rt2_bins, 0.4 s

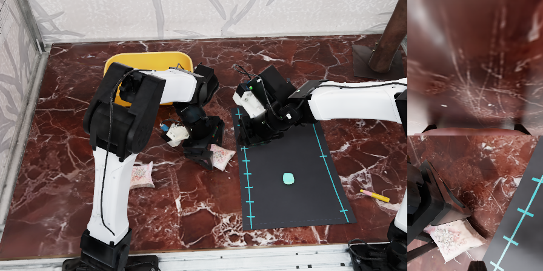R 291 3 67, 24 45 -86, 41 -85 -33, 1. L 288 72 14, -15 -34 -93, 92 -40 0, 63. Camera -315 130 883, 61 -3 -79, -5 -100 0

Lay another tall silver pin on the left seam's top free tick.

0 130 123 118 114 167 106 255 128 128 128 128 128 128 141
